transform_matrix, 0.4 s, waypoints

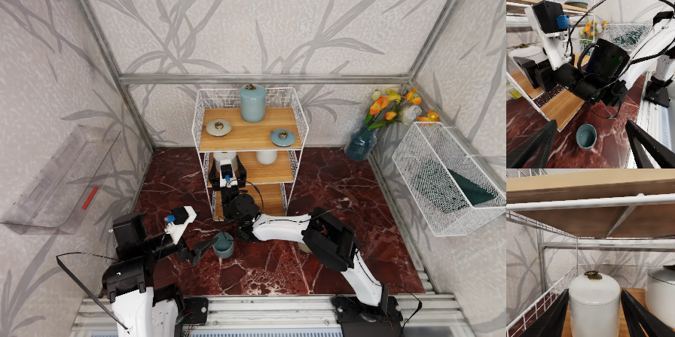R 377 146 316, 94 15 31, 16 -99 0, 70. L 163 194 284, 56 -78 -28, -82 -58 -1, 94. Camera -118 66 880, 63 -1 -77, -1 -100 1
right matrix: -0.306 0.158 0.939 0.377 -0.047 -0.987 0.151 0.146 0.951 0.002 0.310 0.316; gripper: 0.070
left matrix: 0.157 -0.816 0.556 0.163 -0.231 -0.578 -0.783 0.194 0.960 -0.005 -0.279 0.284; gripper: 0.094

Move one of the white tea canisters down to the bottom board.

right matrix: -0.294 0.153 0.943 0.346 -0.042 -0.988 0.147 0.140 0.955 0.003 0.297 0.319; gripper: 0.060
left matrix: 0.158 -0.817 0.554 0.162 -0.230 -0.576 -0.784 0.195 0.960 -0.004 -0.279 0.284; gripper: 0.095
